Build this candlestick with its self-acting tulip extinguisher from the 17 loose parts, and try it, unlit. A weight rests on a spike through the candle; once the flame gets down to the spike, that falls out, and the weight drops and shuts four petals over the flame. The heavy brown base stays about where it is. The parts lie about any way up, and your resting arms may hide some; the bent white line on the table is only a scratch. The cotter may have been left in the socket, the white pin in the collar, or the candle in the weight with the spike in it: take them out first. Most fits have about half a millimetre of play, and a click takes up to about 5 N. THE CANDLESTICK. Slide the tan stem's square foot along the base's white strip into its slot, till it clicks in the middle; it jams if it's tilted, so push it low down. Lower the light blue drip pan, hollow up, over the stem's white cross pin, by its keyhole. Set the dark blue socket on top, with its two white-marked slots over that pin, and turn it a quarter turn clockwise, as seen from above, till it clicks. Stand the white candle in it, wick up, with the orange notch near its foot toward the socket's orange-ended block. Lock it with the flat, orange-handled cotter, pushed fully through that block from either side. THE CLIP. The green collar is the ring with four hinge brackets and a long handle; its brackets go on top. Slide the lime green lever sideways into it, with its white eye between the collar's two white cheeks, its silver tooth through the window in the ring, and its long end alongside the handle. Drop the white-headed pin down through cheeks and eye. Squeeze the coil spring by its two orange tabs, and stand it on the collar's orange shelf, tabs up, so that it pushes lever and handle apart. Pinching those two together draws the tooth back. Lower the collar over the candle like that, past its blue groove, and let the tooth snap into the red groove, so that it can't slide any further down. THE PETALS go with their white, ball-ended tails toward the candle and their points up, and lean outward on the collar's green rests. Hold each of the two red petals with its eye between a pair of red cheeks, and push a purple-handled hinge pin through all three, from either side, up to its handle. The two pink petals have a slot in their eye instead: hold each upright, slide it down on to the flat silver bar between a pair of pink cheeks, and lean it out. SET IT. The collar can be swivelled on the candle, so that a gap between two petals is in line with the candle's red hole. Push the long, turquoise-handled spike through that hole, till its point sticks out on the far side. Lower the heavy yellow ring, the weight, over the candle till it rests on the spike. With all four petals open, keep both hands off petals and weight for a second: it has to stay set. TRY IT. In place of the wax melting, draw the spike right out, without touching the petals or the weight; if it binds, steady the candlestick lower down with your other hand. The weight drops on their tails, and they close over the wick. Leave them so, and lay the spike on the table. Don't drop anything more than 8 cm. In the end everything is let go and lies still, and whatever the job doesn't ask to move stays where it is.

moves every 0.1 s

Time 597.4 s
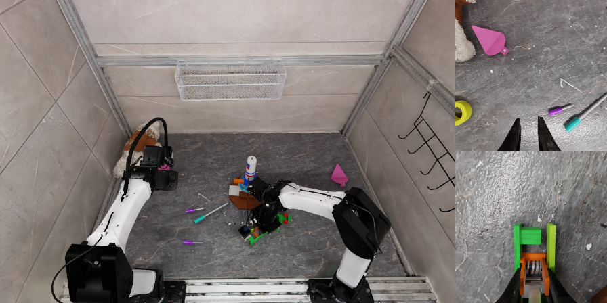C550 R531719335479596483442502582029 L447684370504587549599502490018

R500500501500500501520
R500500501500500500512
hold
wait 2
R502492501 L512505493501504499508
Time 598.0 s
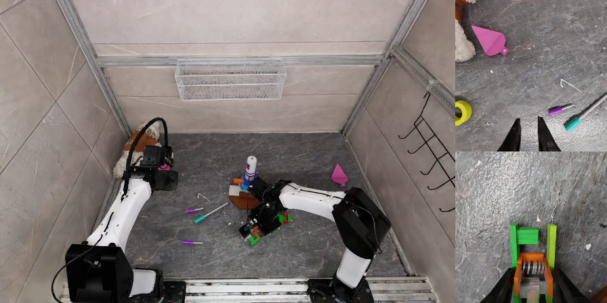C550 R531719335479596483442502582044 L447684370504587549599502490018

R503485502 L525510485502508498508
R504480503 L531512481503510498500
R508473508502503501500 L536509479505512497509
R514469511504507501500 L536506483507512496509
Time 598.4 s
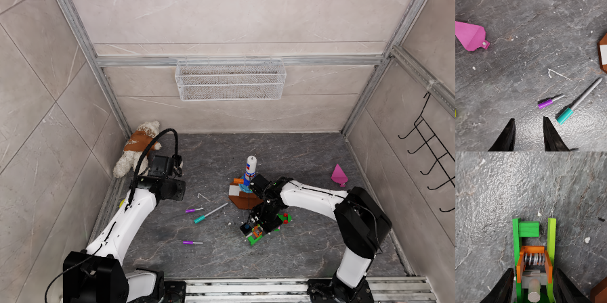C550 R532717336480596482443504582044 L455688364508587548598501481029

R519465513505509501500 L538508482507512496505
R514470510505507501500 L529505488505509496500
R516473512506509500500 L529505488505508496509
R520475513506512499500 L531505487506509495509
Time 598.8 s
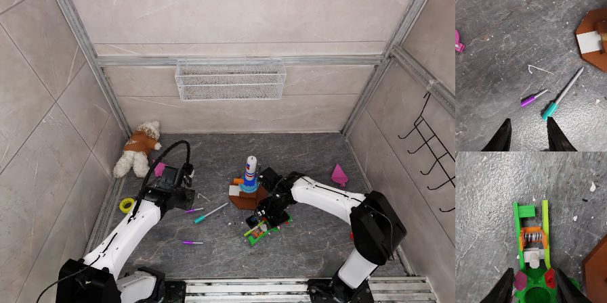C550 R537710339476596486450500587044 L466692358517585550595500468040

R526473517508516498500 L538509481506511495505
R521477514507513498500 L529506486505508496500
R522479512507513498500 L528505489506507496509
R524481512506514497500 L530505488506508496509
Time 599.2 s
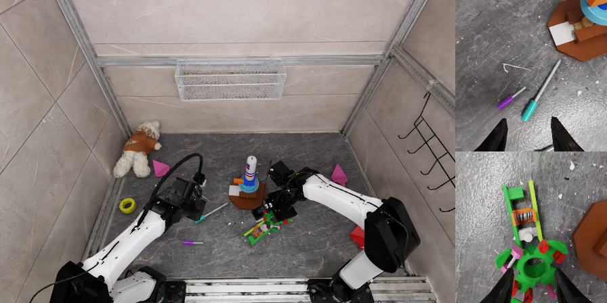C550 R543704344475597495461495592044 L476696352526583549590499456048

R528478515507517497500 L536508483506510496500
R523481512506514497500 L527505488505507496500
R523481512506514498500 L526504490506506496509
R524480513506515498500 L528504489507507495509
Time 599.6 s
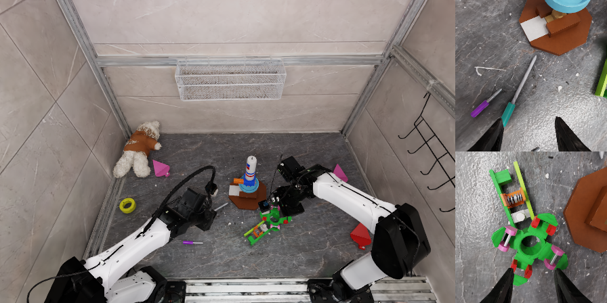C550 R549700347476597501472492596044 L485699347532582548585498447055

R528476516507517498500 L535507483507509495500
R522478513507513498500 L527504488506506496500
R521478514508513498500 L527503490506506496509
R522479516508514498500 L530505490506506495509
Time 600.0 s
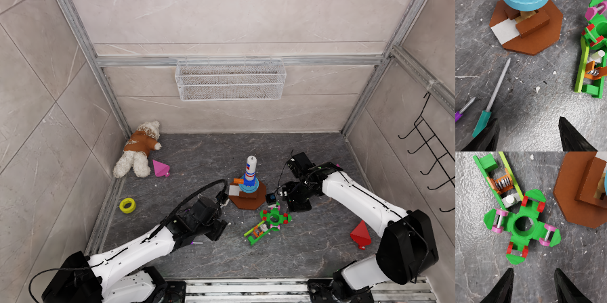C550 R557696351477597507485489598044 L496702340541578547577498436065

R526477519509517498500 L536511484506509496505
R521479517509514499500 L527510488504506497500
R521479517509514499500 L527507490505506496500
R522480518509515499500 L530506490506507495500
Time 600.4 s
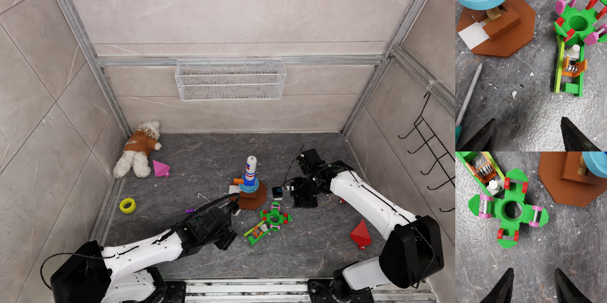C550 R564694355479597514498486599044 L505706334547576544570499428068

R527480520510517498500 L536510484506509495500
R521481517509514498500 L528508488505507496500
R522480520511515499500 L528510494505505495500
R525479523512517499500 L530514497505505495500
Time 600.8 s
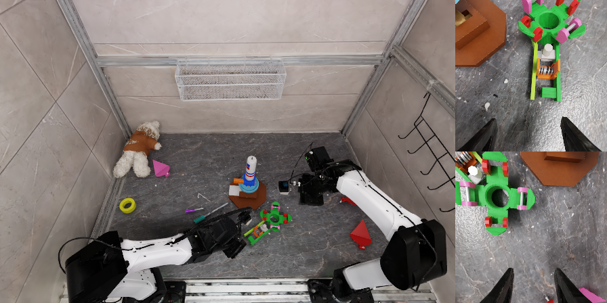C550 R569693357482597518509483598044 L513710329552575541562499422068

R527478524513518499500 L531518496504505495500
R528478525513519498500 L521511497504503496500
R527478525513518498500 L513499502504501495500
R526478525513517498500 L508492504504499495500
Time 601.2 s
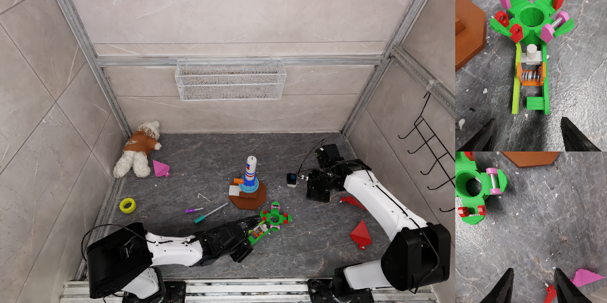C550 R579691362488596526526478594044 L520716328556573539558500419068

R521478522512514499500 L504495503503499497500
R517478520512512499500 L502497502
R515479519511511499500 L501498501
R514479518511510498500
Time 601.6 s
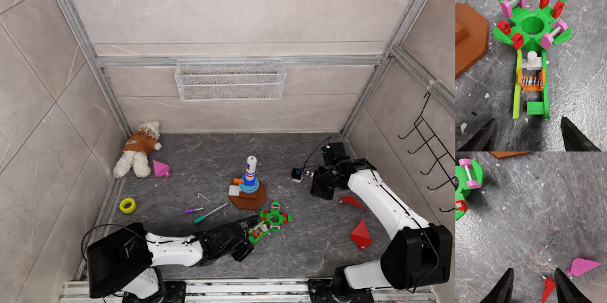C550 R583690365490595530534475591044 L521714328557572541559500419068

R513479517511510498500
R512480517510509498500
R512480516510509499500
R513480516510509499500
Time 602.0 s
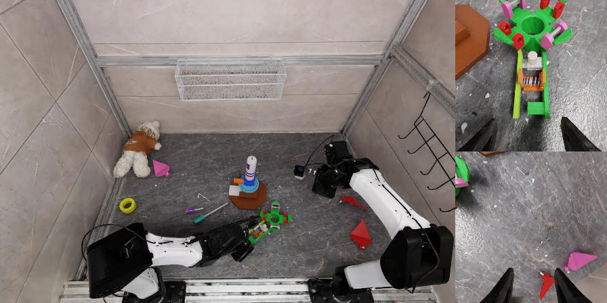C550 R586688367493594533539472588044 L521714328557571542559501419068

R511481515510508499500
R508482513509506498500
R505482512509505498500
R505482511508504498500
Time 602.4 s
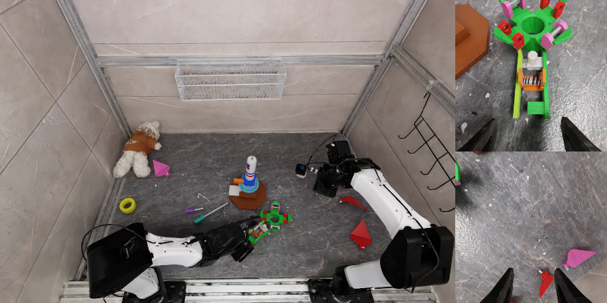C550 R587688368494594534542471586044 L521715328557571542559501419068

R504483511508504499500
R504483511508504499500
R503485509507503499500
R502489506505502499500
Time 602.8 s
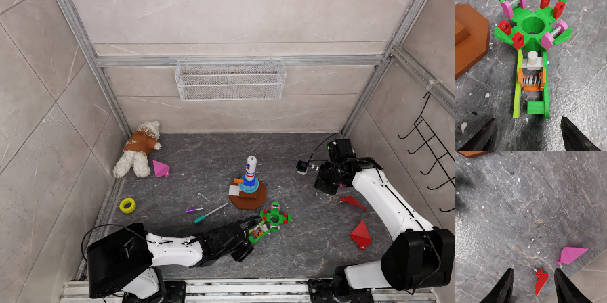C550 R588685370496592539544466583044 L521715328557571542559500419068

R501494504503501500500
R500498501
hold
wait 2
L504507503
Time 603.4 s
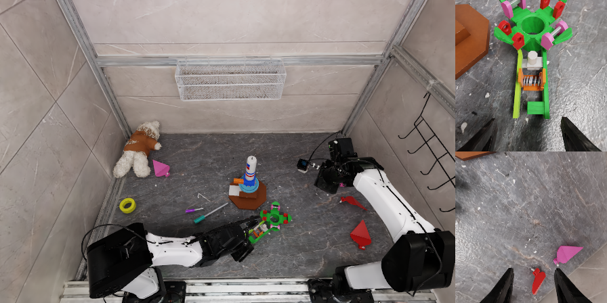C550 R588684371496591541544465582044 L521715328557571542559500419068

L507513505
L508516506
L508515506
L509509507
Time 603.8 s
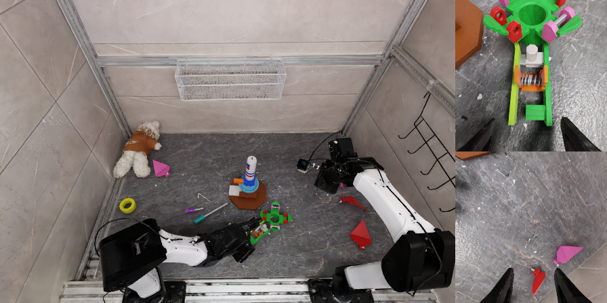C550 R588684371496591541544465582044 L522720329555572541559501419068

L509507507
L507504506
L508503506
L508504506
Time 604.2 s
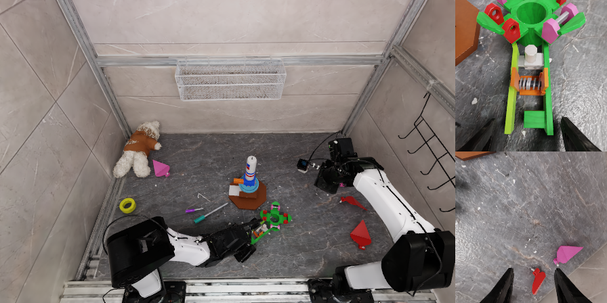C550 R588684371496591541544465582044 L523722329556572541559501419068

L508507506
L508506506
L508502506
L507499505
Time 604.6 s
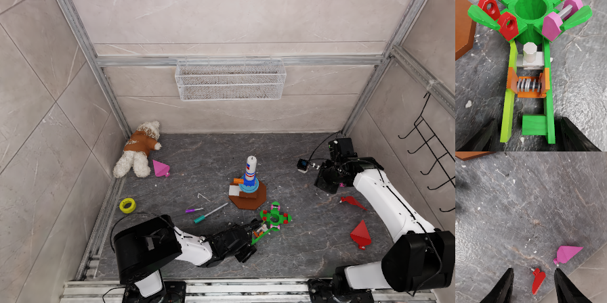C550 R588684371496591541544465582044 L524724330556572542559501419068

L505500504
L505499504
L505500504
L504500504
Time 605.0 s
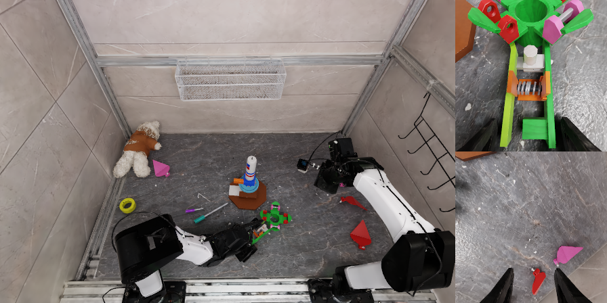C550 R588684371496591541544465582044 L525724331557571542559500419068

L503499502
hold
hold
hold
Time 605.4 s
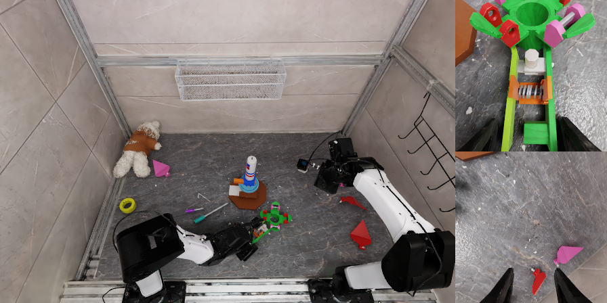C550 R588684371496591541544465582044 L525723331557571542559500419068

hold
hold
L500500500500500500460
L500501500499500500460
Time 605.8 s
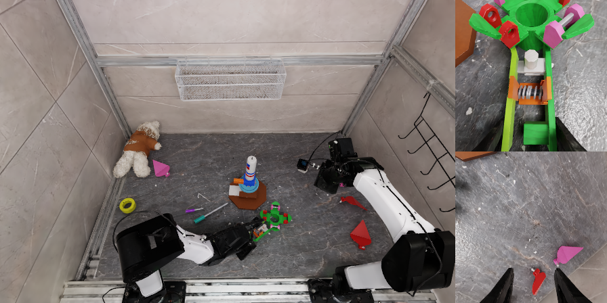C550 R588684371496591541544465582044 L525723331557571542559501419043

L500501500499500500473
L499501500500500500487
L499501500500500500487
L499501500500500500488
R501501500 L499489500
L499477501
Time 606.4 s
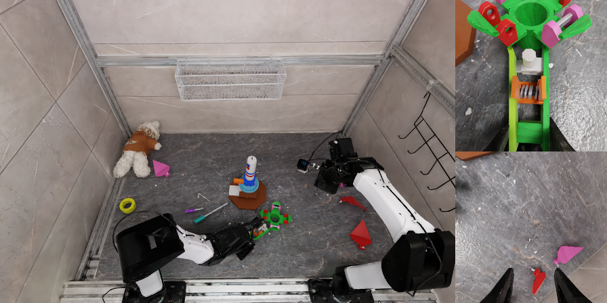C550 R588684371496591541544465582044 L525723331557571541559500419035

L497463505499502501490
L497452511499504500490
L498446515500506499490
L499460510500505499490
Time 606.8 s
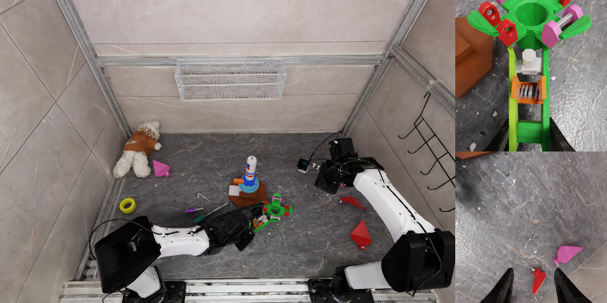C550 R588684371496591541545465582044 L525710336557572540558499418035

L494465504500507501490
L490466502499508502490
L489455504499509501490
L494456506501507498490
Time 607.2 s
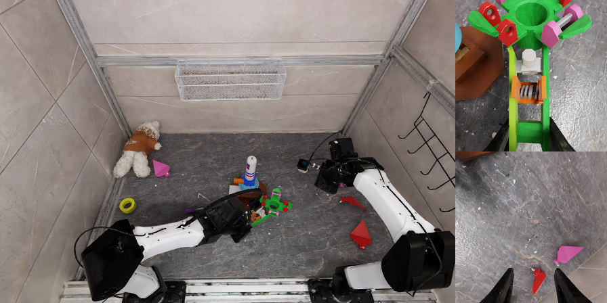C550 R588684371496591541544465582044 L521702339556575535554499416035

L493454505501506497490
L489457502500506498490
L486453503500506499490
L490458503502505497490
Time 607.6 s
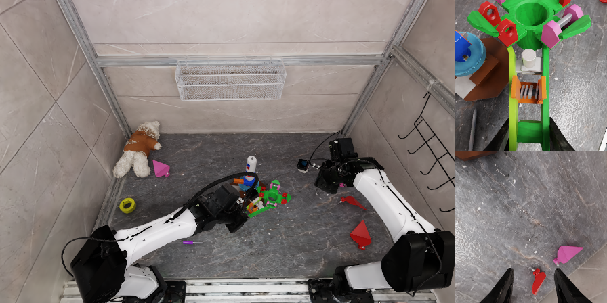C550 R588684371496591541544465582044 L518693341557576532551498414035

R491497501500499504500 L489456503502504497490
R483493501500497509500 L487457501502504497490
R475489502500496512500 L484451503501503497490
R478488502501497511500 L487456503503503496490
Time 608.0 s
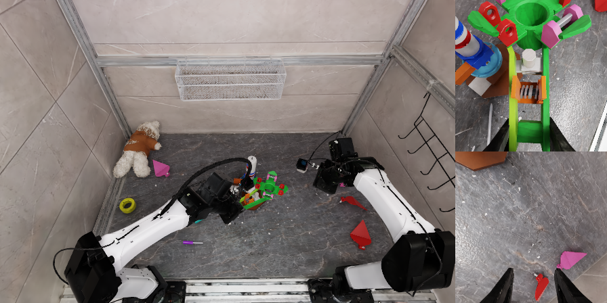C550 R586683371490591540544468584044 L514682344557576531550498414035

R477485503501497513500 L488455502504504496490
R473485503501497514500 L486457501503506496490
R469482504501496516500 L484452504504506496490
R474484504501497513500 L488457503504505495490
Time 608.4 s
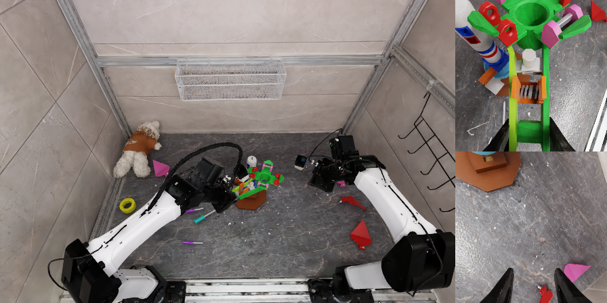C550 R579680371477588541545472585044 L508670349559574533550499413035

R473485503500497514500 L490461507505507495490
R471485503499496515500 L490465512504508495490
R468484503499496517500 L490462519504508495490
R473486503499497514500 L494470516504507496490
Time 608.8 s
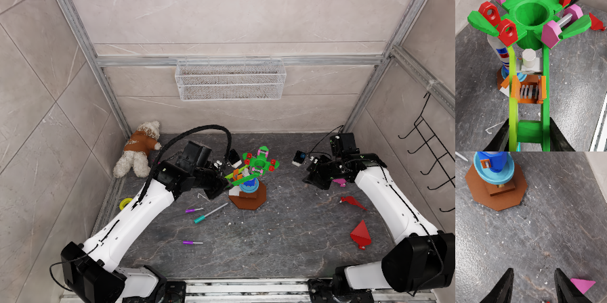C550 R573676371465584541545477586044 L503660356561571534548501412035

R472488503499496514505 L495479517502506497490
R470487504499496515505 L493484520500505498490
R467484506500495517500 L491484529500503498490
R473486507500497514500 L493485522501502498490
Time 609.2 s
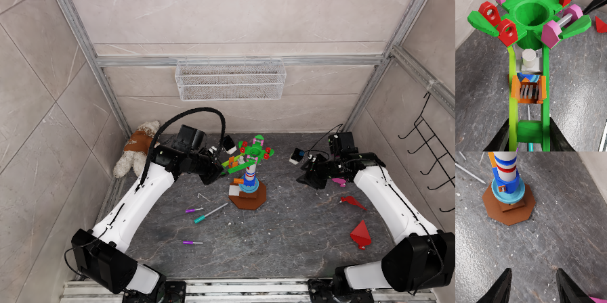C550 R567674371455580538544483588049 L500657364561572533548500412035

R468485508501496517500 L497496511501503498490
R461483508501495520500 L499507504501504497490
R466486507501495517500 L503506500501505497490
R466491507500495518500 L505504499501504497490
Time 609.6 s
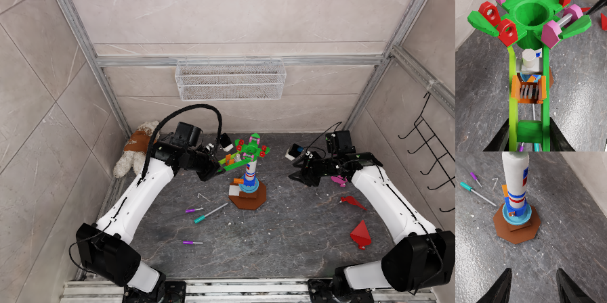C550 R559669372442572538542487590049 L497659368560573533548500412035

R467496506499495518500 L505498500502503497490
R467500505498495518500 L506495499502503496490
R469503504498495516500 L506495499502503496490
R474503505499496514500 L506495499502503496490
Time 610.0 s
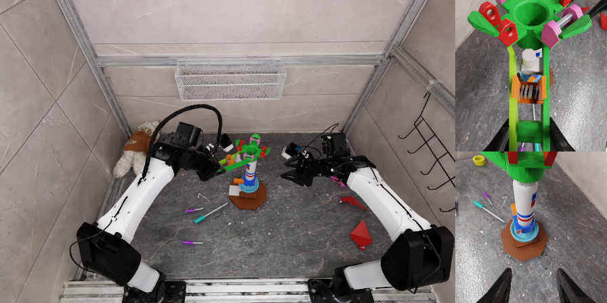C550 R552669372430563535540493591049 L497659368560573532547500412035

R477503505499497512500 L505496499502502497490
R480503505499497510500 L503497499501501498490
R481503505499497509500 L502497499
R483504504499497509500 L501496499
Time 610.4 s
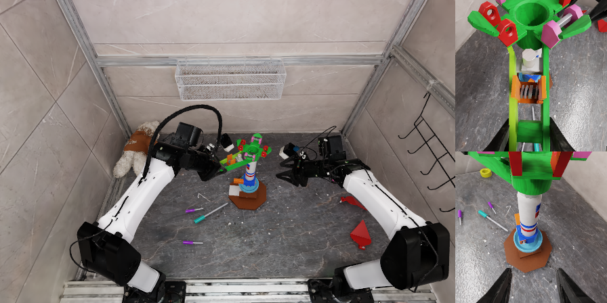C550 R548669373424556534539496592049 L499659369563571532546500411035

R483505503499497508500 L500497499
R484505503498498507500 L499497499
R487503503498498506500 L499498499
R490502503498499504500 L499498499
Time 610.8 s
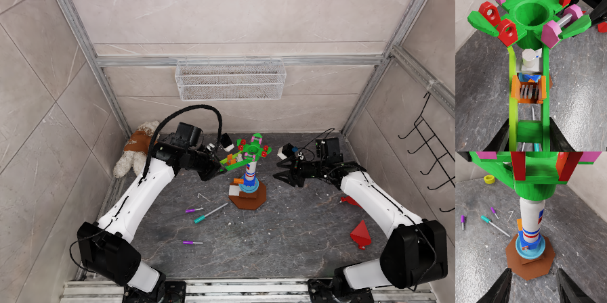C550 R545670373421552533537498593049 L499659369563571532546500411035

R492503502498499503500 L499498499
R493504502498499502500 L499498499
R493504501498499502500 L499498499
R494504500 L499498499
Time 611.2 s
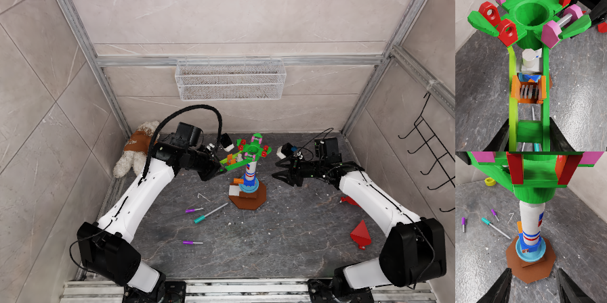C550 R544670374420551532537499593049 L499659369563571532546500411035

R496503500 L499498499
hold
hold
hold
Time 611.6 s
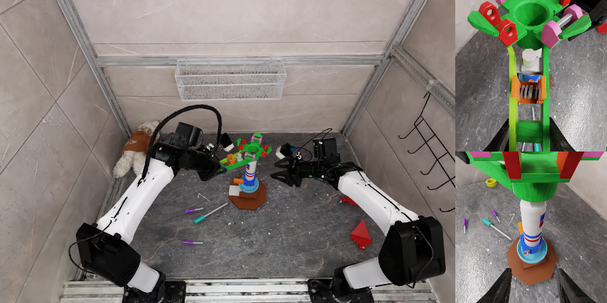C550 R543671374419550532537500593049 L499658368563571532546500411035

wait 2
L499500502500503500490
L497500505500506500490
L497500507500509500490
L498500509501510500490
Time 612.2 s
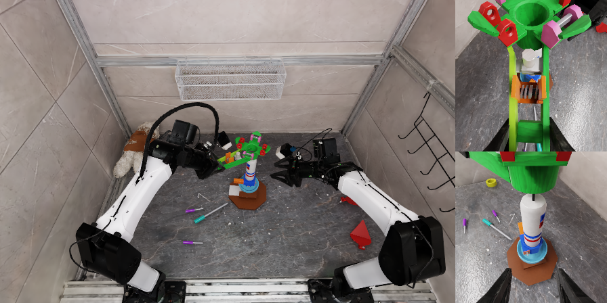C550 R543671374419550532537500593049 L497656369564570531543501410035

L501505506499509500490
L503507502498507501490
L504506500498505501490
L503505501499504500490
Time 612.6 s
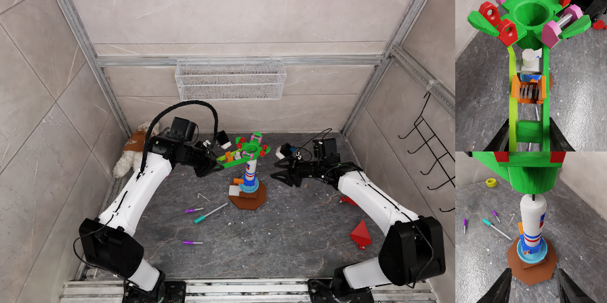C550 R543671374419550532537501593049 L497657370565570529539502408035

L503505502499503500490
L503505502498503500490
L503505502
L502504501
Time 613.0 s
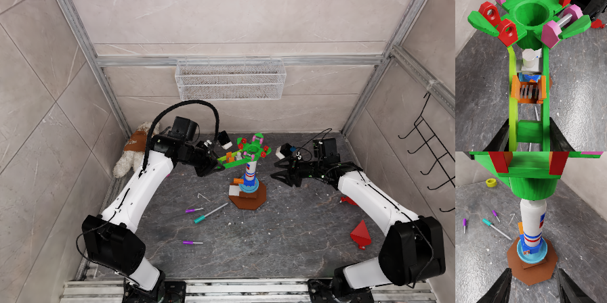C550 R543671374419550532537501593049 L497657370566570527537501407035

hold
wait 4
L499502501
L499505502
L499508502
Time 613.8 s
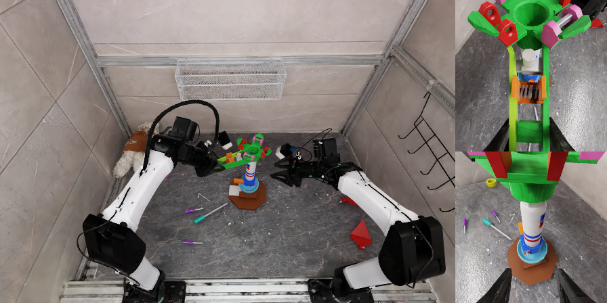C550 R543671374419550531537501593049 L497658370566570526536500407035

L499511501
L500514501
L500515501
L500510501
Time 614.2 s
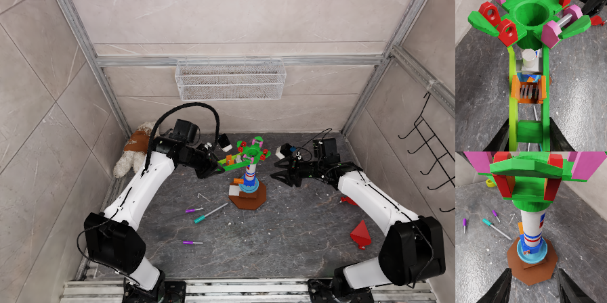C550 R543671374419550531537501593049 L497661370566571524536499407035

L500508502
L500508501
L500507501
L500505500
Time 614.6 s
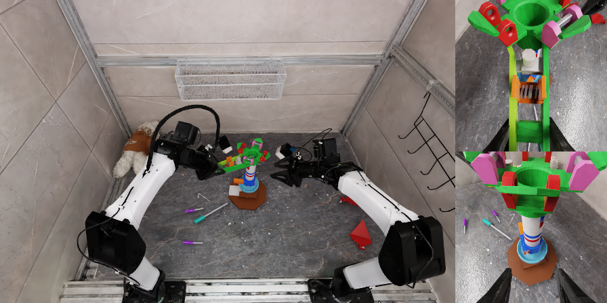C550 R543671374419550531537501593049 L497664371566571524536498407035

hold
hold
hold
L499502499
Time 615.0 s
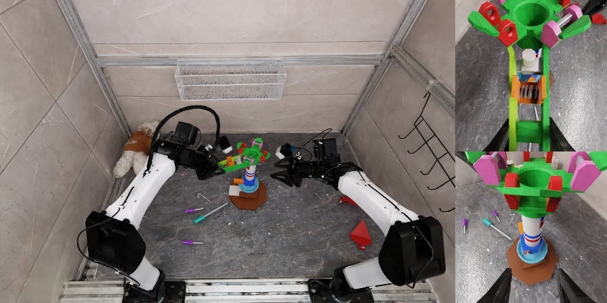C550 R543671374419550531537501593049 L498664371566571525536499407035

hold
L499497499
L499495500
L499496500
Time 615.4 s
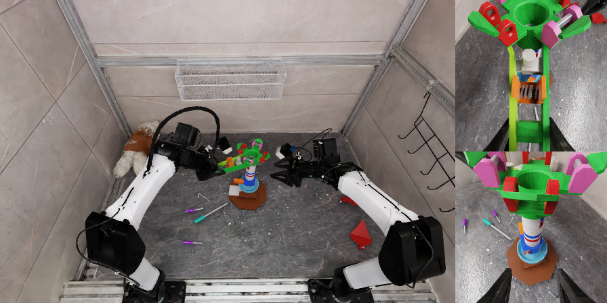C550 R543671374419550531537501593049 L498664371566571525536499407035

L499498500
hold
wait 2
L500510500
L500519500
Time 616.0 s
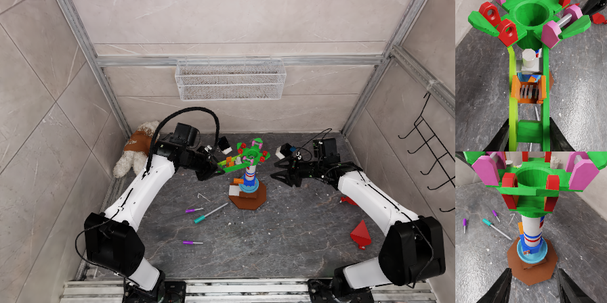C550 R543671374419550531537501593049 L497665371566570526536500407035

L501526500
L501526501
L501524503
L501525502
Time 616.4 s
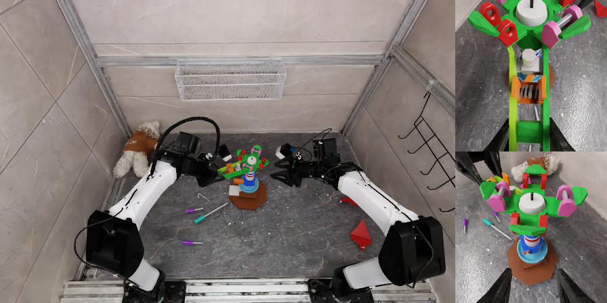C550 R543671374419550531537501593049 L497674370566570525536499407035

L501517502
L501516502
L501515502
L500518501
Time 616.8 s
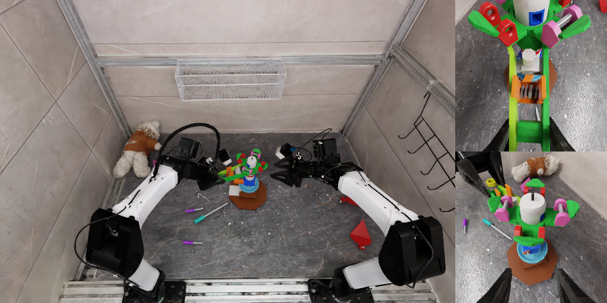C550 R543671374419550531537501593049 L497679371567570526536500407035

L500513501
L501510502
L501510502
L501513501
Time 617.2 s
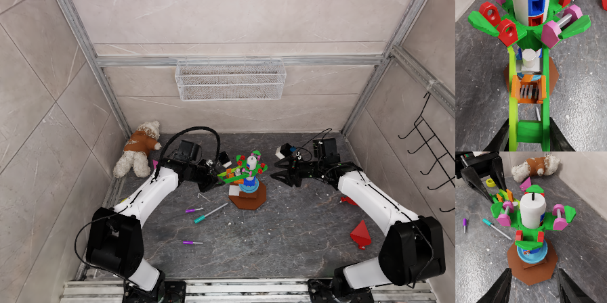C550 R543671374419550531537501593049 L497682371567570526536501407035

L500514501
L500514501
L501513501
L501512501
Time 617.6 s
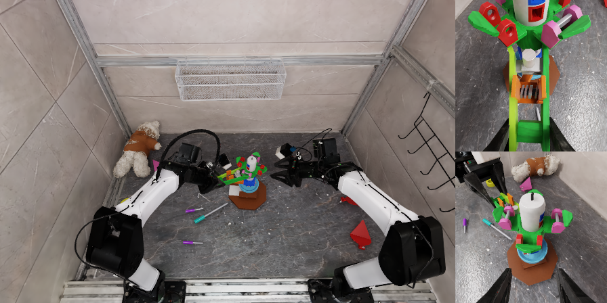C550 R543671374419550531537501593049 L497684370567569526536501407035

L501509501
L500508501
L500508501
L500508501
L500508501
L500508501
L500507500
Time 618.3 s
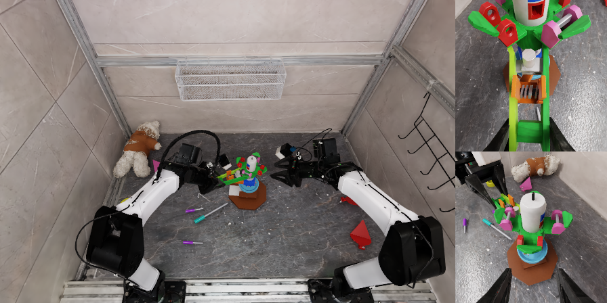C550 R543671374419550531537501593049 L498685371567569527536501407035

L500506500
L500504500
hold
hold
